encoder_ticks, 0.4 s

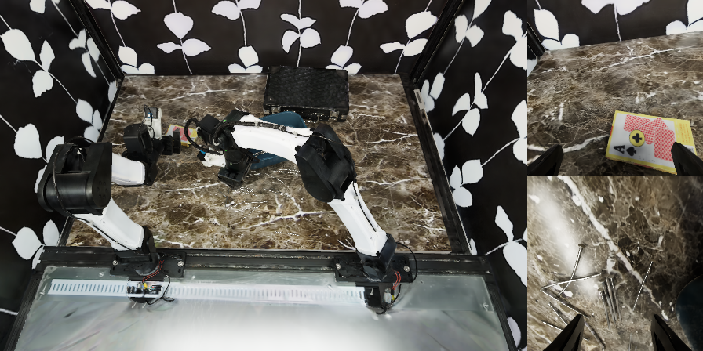R joints 57 130 110 -69 -1 -15, 247 73 51, 0 5 -100, 94 -33 -1, 55. L joints 4 92 25 45 1 9, 403 324 80, 92 4 -40, -1 -99 -12, 95. Camera -193 -35 842, 50 3 -87, 3 -100 -2
2692,3527,3302,1265,2038,1875,55,2093,3095,2334,2555,2060,2150,95

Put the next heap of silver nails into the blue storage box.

2692,3563,3262,1298,2052,1881,56,2093,3095,2334,2555,2060,2150,95
